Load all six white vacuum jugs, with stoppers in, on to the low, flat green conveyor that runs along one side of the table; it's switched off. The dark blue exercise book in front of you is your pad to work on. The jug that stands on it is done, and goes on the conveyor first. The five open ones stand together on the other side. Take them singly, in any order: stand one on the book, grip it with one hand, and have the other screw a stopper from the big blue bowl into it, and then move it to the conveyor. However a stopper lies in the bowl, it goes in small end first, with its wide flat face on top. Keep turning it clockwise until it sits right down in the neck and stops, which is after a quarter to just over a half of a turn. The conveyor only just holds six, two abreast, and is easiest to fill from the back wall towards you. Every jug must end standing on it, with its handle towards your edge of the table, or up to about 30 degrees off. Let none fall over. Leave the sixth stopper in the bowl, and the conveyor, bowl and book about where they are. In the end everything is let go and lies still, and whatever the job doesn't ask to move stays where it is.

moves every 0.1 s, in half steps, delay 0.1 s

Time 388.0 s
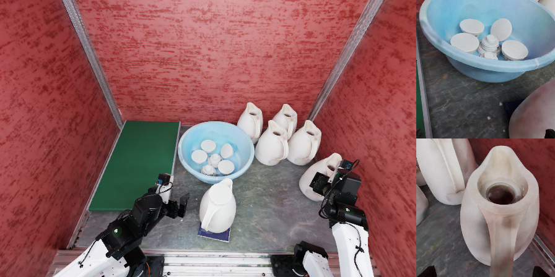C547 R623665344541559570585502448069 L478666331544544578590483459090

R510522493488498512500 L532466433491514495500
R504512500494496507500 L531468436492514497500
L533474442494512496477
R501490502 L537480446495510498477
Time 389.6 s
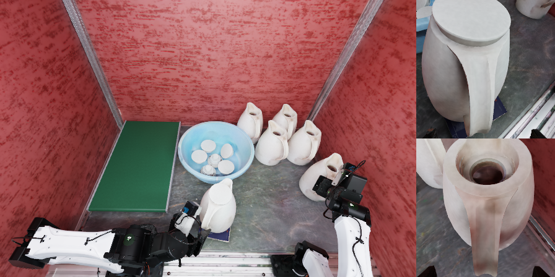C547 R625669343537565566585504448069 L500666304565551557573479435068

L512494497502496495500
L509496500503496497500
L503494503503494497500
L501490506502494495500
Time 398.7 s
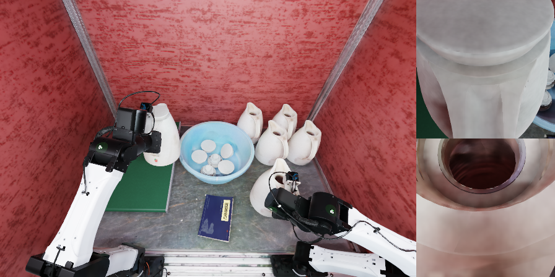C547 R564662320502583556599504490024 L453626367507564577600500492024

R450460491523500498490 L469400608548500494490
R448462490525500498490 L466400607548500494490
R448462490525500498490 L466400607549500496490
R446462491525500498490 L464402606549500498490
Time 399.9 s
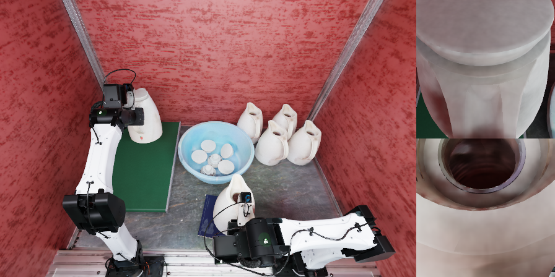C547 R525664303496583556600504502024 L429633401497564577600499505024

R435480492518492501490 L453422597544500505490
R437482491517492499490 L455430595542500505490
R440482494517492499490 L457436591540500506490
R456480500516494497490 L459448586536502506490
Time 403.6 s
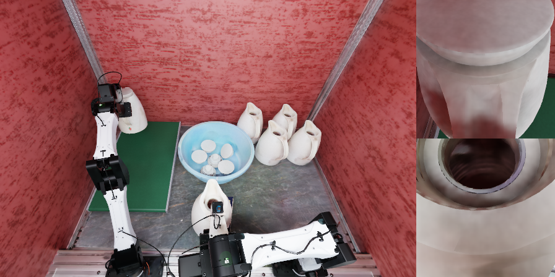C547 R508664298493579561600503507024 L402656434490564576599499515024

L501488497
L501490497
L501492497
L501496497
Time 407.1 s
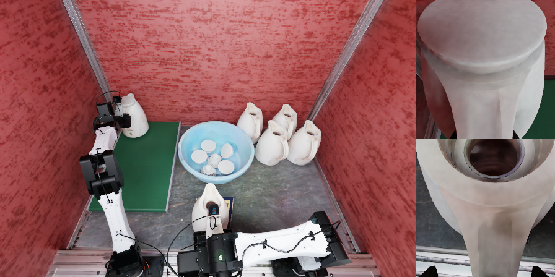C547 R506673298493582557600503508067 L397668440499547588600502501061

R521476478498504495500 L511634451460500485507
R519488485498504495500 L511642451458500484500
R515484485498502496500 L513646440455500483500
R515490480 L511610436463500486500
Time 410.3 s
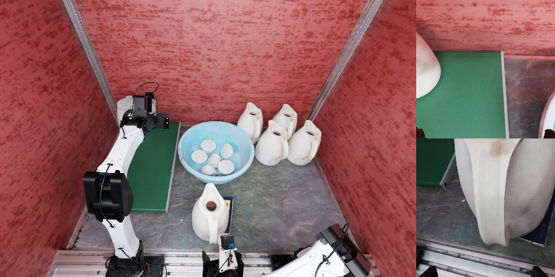C547 R509674286470559575595521522067 L448650414503562578600494501089

L571630462446488498500
L542638466447488499500
L511640471451488502500
L521636469450488505500
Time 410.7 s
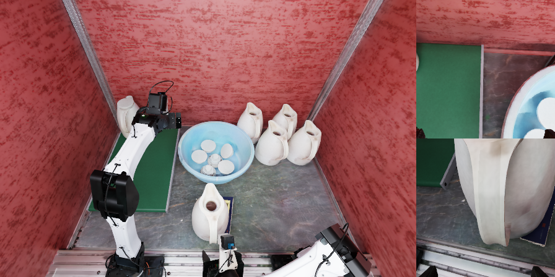C547 R509674286470559575595521522067 L459651412505566575600491502089

L547630468450488505500
L563628465450490505500
L550630465451492504500
L539634461450490507500
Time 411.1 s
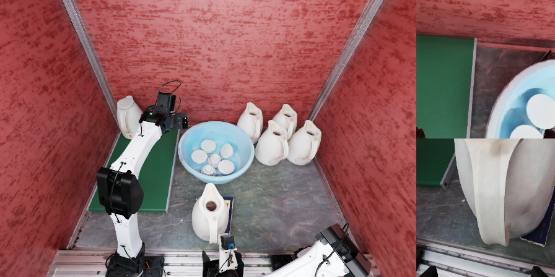C547 R509674286470559575595521522067 L469651411506569572599489502089

L529634463451488509500
L535632465451488509500
L538632461452492510500
L531630462454492510500
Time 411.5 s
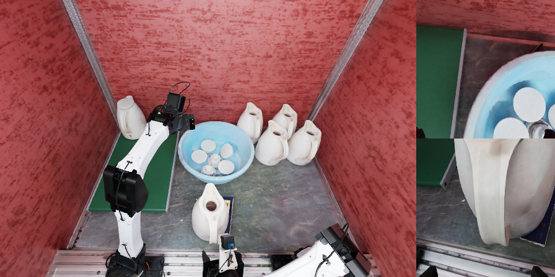C547 R509674286470559575595521522067 L475653409506572569599487505089

L511628465456490513500
L503626468457490512500
L502624471458492514500
L506626469458492514500
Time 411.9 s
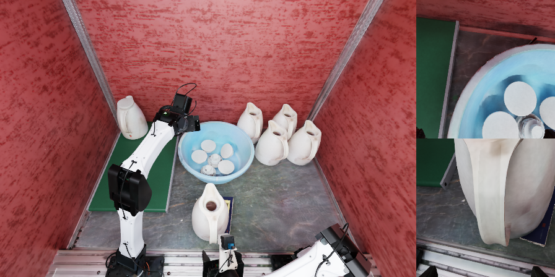C547 R509674286470559575595521522067 L478654408506573568599486507089

L509626470458494514500
L510626467458494514500
L508626468458494514500
L501624469458494514500
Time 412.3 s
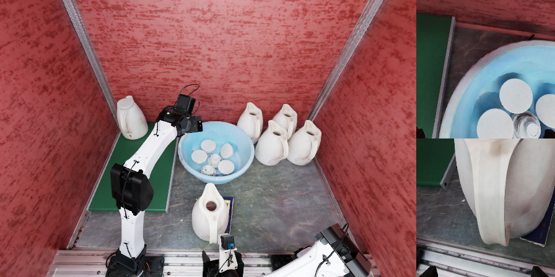C547 R509674286470559575595521522067 L481655407507575566599485507089

L496622471459494516500
L490620474461494515500
L490620474462494517500
L490620474462494517500
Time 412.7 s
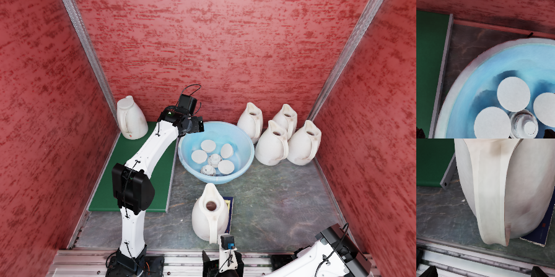C547 R509674286470559575595521522067 L482655407507575566599485507089

L490620474462494517500
L490612474463496514500
L490586474470498511500
L489554476480498509500
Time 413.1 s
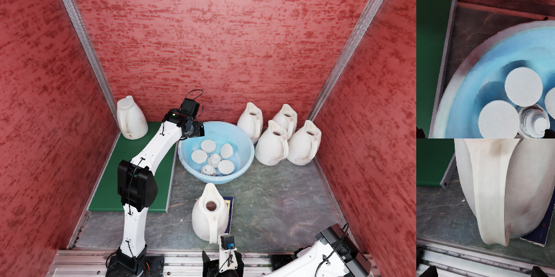C547 R509674286470559575595521522067 L482667406502583556599491511089

L493526484489498505500
L496512491
L498506496
L500504500
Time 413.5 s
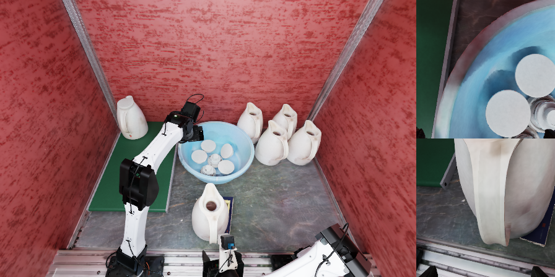C547 R509674286470559575595521522067 L481670403499585552599493512089

hold
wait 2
R499512507502502495500 L518506496497500499500
R499524512502504490500 L535514489493500499500
R498538521504508485500 L553532481486498498500
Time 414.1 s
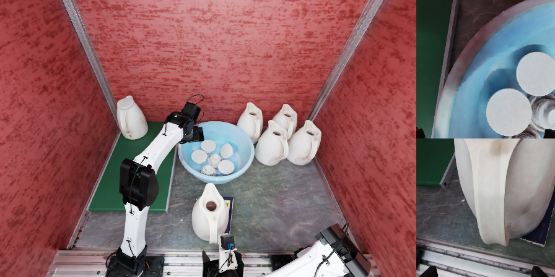C547 R509676286471559575596519522067 L482672402499586551599494512089

R499546527507510482500 L563540474483494497500
R499546531505512482500 L558540472482492495500
R500538530504512485500 L540542478483490497500
R501530528504510489500 L524538485485490496500
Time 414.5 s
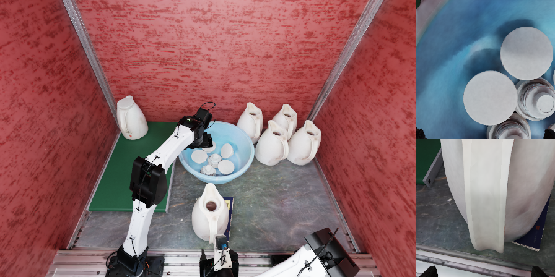C547 R508683290481558579598509518067 L493681398499591542599495514089

R500522524503510492500 L514534492488490497500
R498518521501508493500 L513528494488492497500
R497516519500508496500 L512520497491494495500
R497508512499506498500 L510508498493496494500
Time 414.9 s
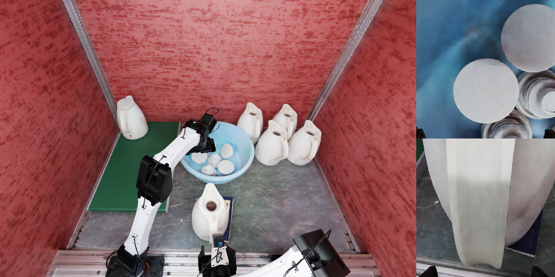C547 R509687293487558581599503514067 L494687397496593536598497518089

R497506512499506498500 L507504497496498495500
R496506515499506498500 L509506500496500495500
R495510518499508498500 L508508503
R496510519499508498500 L508512503496500495500
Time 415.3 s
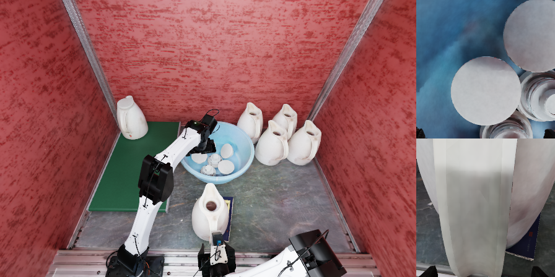C547 R509688295490557581599501512067 L494689397496594534598498519089

R493506514500506500500 L508506503
R491504510500506500500 L506500504
R491504510 L506496504
R491500509 L506492504
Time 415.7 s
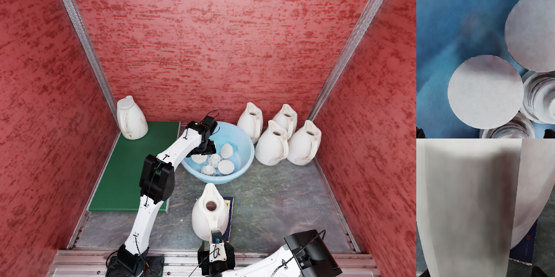C547 R509690296492557582600499510067 L494691396495595532598498519089

R492496508 L506490504
R492496506 L506490504
R491496504 L506492504
R491496504499504503460 L503496501
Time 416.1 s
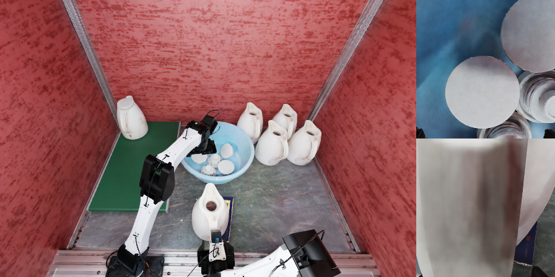C547 R509690297493557582600499509067 L495690397497594533598496519089

R491496504499504503460
R493496503499502503460 L499504498
R499498503498502501472
R501498502500500500477
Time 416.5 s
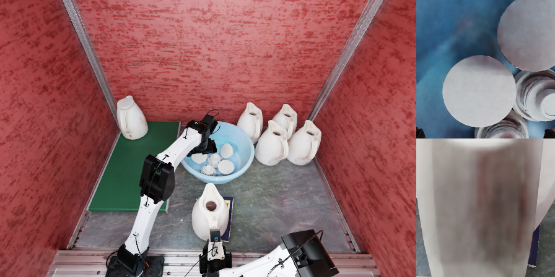C547 R508690297493557582600500508023 L495690397498595532598496519089

R501498502500500500477
R501498502498500501477
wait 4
L498506505499498503500
L497514508
L494532516497498503500
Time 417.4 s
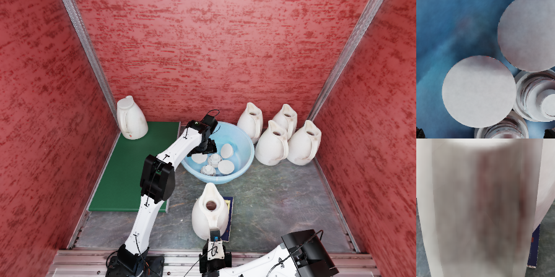C547 R508690298493557582600500508023 L496691398498595532598496519089

L489544516494498505500
L490538517495498504500
L489534516
L487526510497498503500
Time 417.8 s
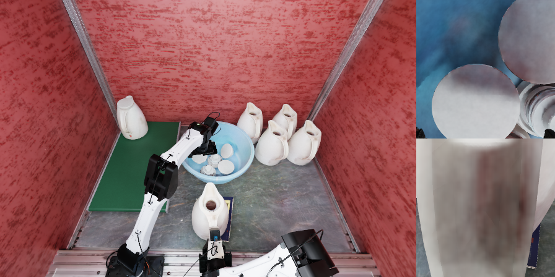C547 R508690298493557582600500508023 L496698399496596529598498520089

L490522511
L492522512497500503500
L492522512
L492518512
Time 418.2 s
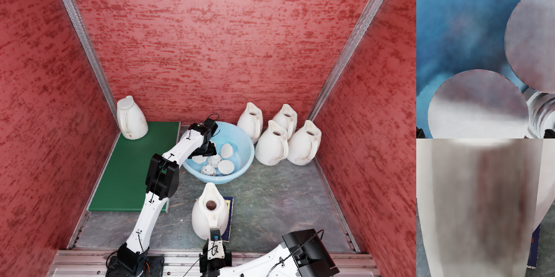C547 R508690298493557582600500508023 L496701400495596528598499521089

L490518507
L490516507499500503500
L490518507
L490520507
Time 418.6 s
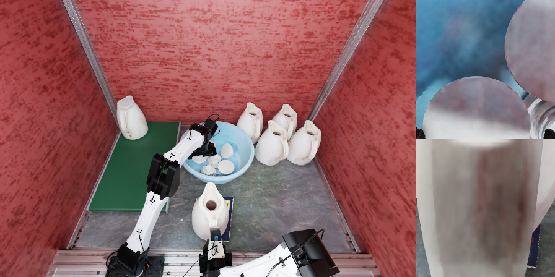C547 R508690298493558581600500508023 L495702401495596527598500521089

L491516509
L492512506
L491512504
L491510504
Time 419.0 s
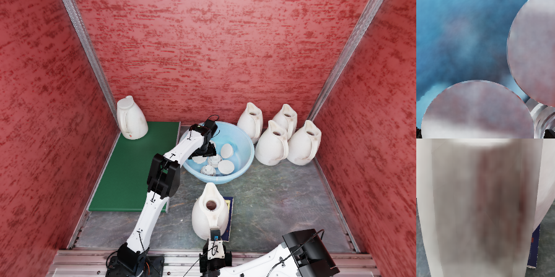C547 R508690298493558581600500508023 L495703401495596527598499521089

L491510504
L491510504
L490510502
L494510501
L495508498
L498506496
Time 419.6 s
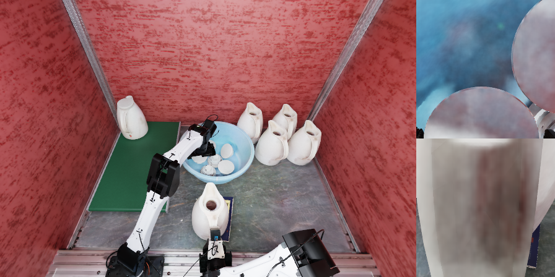C547 R508690298493558581600500508023 L494704402495596527598500521089

hold
hold
L500496500
L501494502
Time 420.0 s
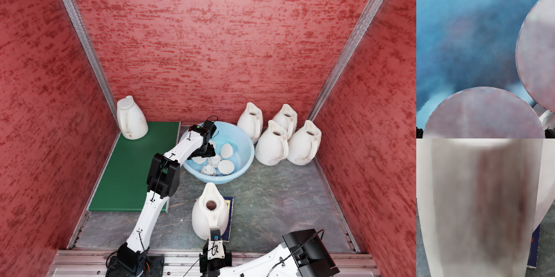C547 R508690298493558581600500508023 L494705402494596527598501521089

L501494502
L501494502
L503494501
L503494501
L503494501
L503494501500500500460
L502496499498500501460
L502498499498500501460
L498504496498500501460
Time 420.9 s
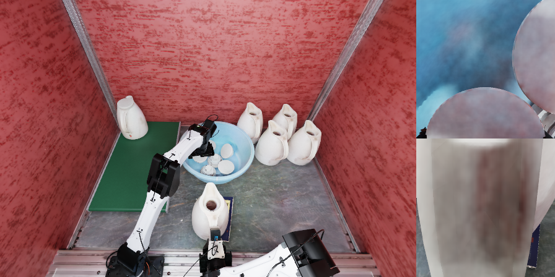C547 R508690298493558581600501508023 L494704402494596527598500521077

L498506496498500501460
L499484494
L501460493
L509422476
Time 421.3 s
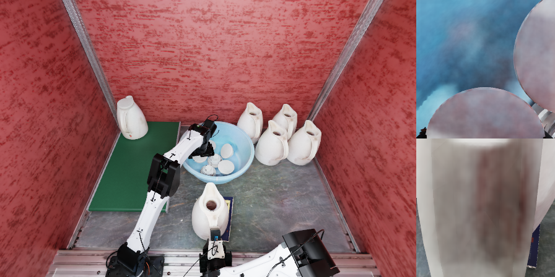C547 R508690298493558581600501508023 L494703401493596526598501521077

L518390461503500497490
L525384432502502495490
L527378409501502493490
L528362400506502489490
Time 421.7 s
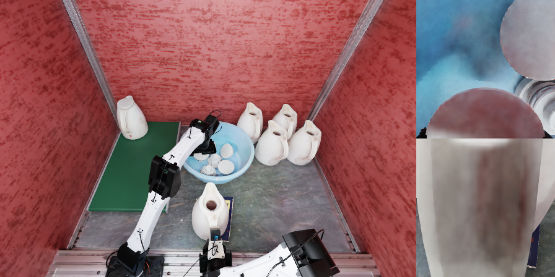C547 R508690298493558581600501508023 L497691395494597525598502518077

L524358397510500487490
L521372394509498485490
L520386393507498486490
L517396392507498486490
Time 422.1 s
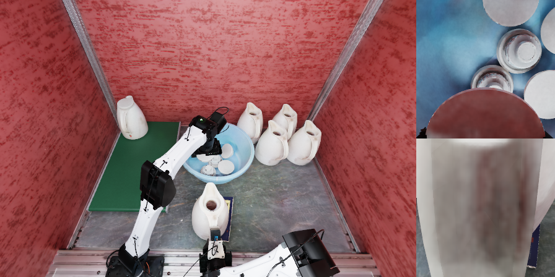C547 R508690298493558581600501508023 L502672380499595530599496515077

L516396392509500485490
L513396391510500483490
L513392391512500482490
L510398389512498482490
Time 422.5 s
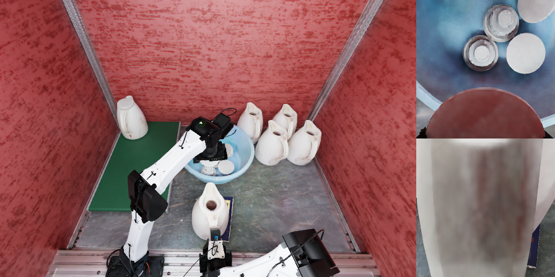C547 R508690298493558581600501508023 L506657363507594534599489511077

L508408385510498483490
L501432390507498486490
L494450398504496489490
L490464408503494492490
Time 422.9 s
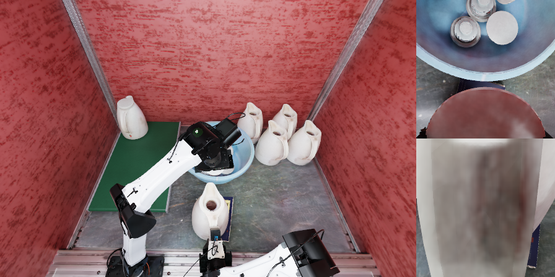C547 R508690298493558581600501508023 L510646346514592538598482506077

L489476411502494495490
L486486410502494495490
L484492411502494495490
L485490441503492492490
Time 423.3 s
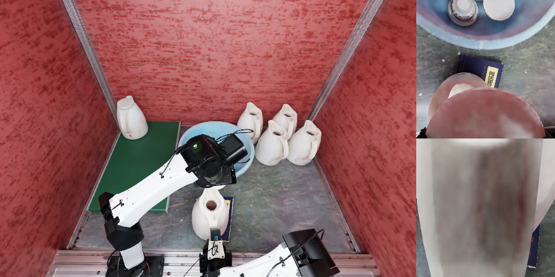C547 R508690298493558581600501508023 L510645331515592537598483504077

L485494452503492492490
L485500456502492495490
L487504456503492497490
L492500458502494495490
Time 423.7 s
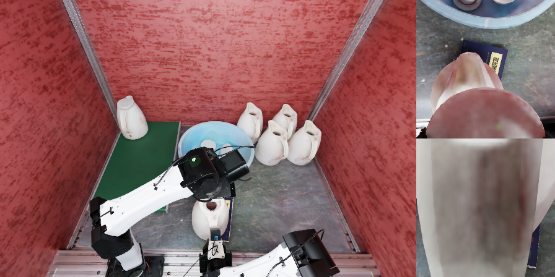C547 R508690298493558581600501508023 L509647322514592537599484504077

L490498467501492493490
L487496475501492493490
L486494478501494493490
L489494481504494494490
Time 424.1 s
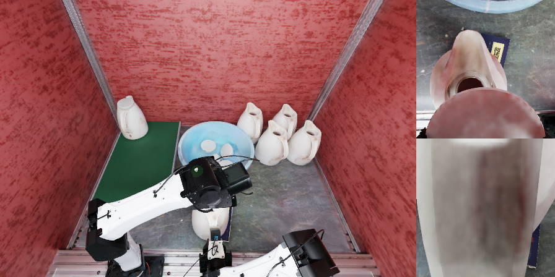C547 R508690298493558581600501508023 L509648318513592536599484505077

L489494481504494494490
L490496483502496495490
L488496483502496495490
L489492490501494493490
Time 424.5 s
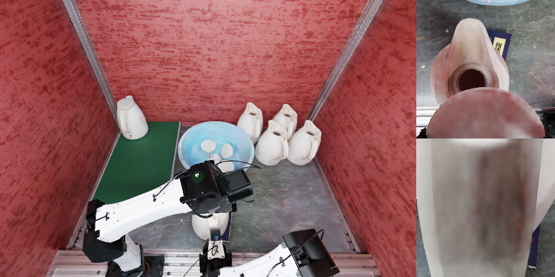C547 R508690298493558581600501508023 L509649315512592536599485505077

L490490491501496493490
L489488496503496492490
L490488498504496494490
L490488498504496494490
